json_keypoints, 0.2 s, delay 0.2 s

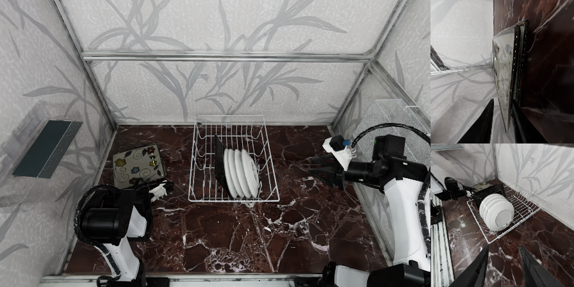R 283 -250 295, 49 72 -49, 82 -57 -1, 48. L 363 354 57, 90 31 -31, -29 -10 -95, 29. Camera -117 65 882, 64 -1 -77, 0 -100 1
{"right": {"points": [223.9, -336.6, 353.8, 255.4, -230.8, 295.8, 310.8, -269.5, 294.8]}, "left": {"points": [254.9, 316.9, 93.6, 355.6, 352.0, 33.2, 369.9, 356.8, 80.2]}}

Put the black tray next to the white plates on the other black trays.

{"right": {"points": [223.8, -336.6, 353.6, 255.6, -230.9, 295.7, 310.7, -269.4, 294.7]}, "left": {"points": [234.0, 293.2, 119.1, 333.3, 312.5, 49.2, 348.8, 331.2, 96.9]}}
